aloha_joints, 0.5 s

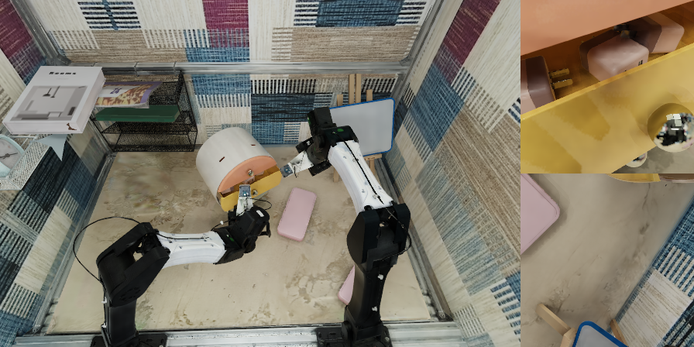R joints 10 112 113 -60 0 -109, 481 -217 212, 49 10 -87, 75 46 47, 59. L joints -55 112 65 15 -50 -25, 384 -14 117, 93 0 -37, 0 -100 -2, 21. Camera -112 -45 889, 63 -2 -78, -3 -100 0
[-0.962, 1.949, 1.126, 0.256, -0.880, -0.434, 0.24, 0.176, 1.949, 1.970, -1.052, -0.007, -1.895, 0.66]

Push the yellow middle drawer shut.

[-0.889, 1.920, 1.103, 0.321, -0.817, -0.365, 0.23, 0.176, 1.949, 1.970, -1.052, -0.005, -1.895, 0.67]
